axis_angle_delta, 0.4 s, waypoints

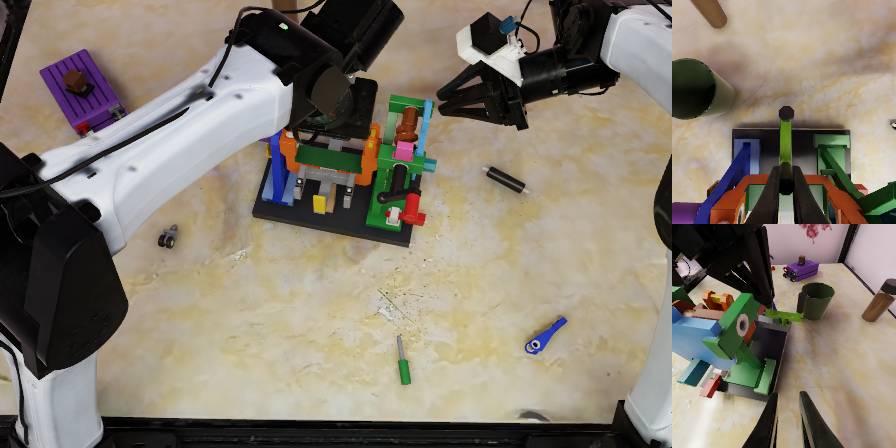R 435 -127 121, 0 89 -45, 100 0 0, 21. L 404 20 137, 46 -10 -88, -20 -98 0, 12. Camera -2 12 712, 41 1 -91, 1 -100 -1

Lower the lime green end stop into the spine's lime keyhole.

right position: 0.0 0.0 0.1; rotation: 0.98 0.12 0.12 0.2
left position: -0.2 0.2 -1.0; rotation: 0.31 0.95 -0.06 2.4; gripper: 0.0
